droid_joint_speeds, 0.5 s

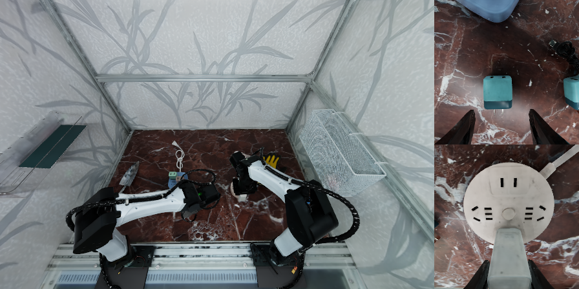R joints 26 95 63 -60 -1 23, 245 -184 70, -3 -1 -100, 6 -100 1, 42. L joints -62 101 67 -54 -18 -91, 187 54 62, 27 15 -95, 48 -88 0, 61. Camera -48 -58 797, 64 0 -77, 0 -100 0

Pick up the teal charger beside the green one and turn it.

[0.00, 0.00, 0.00, 0.00, 0.00, 0.00, 0.54, 0.06, 0.09, -0.13, 0.18, 0.00, 0.05, 0.35]
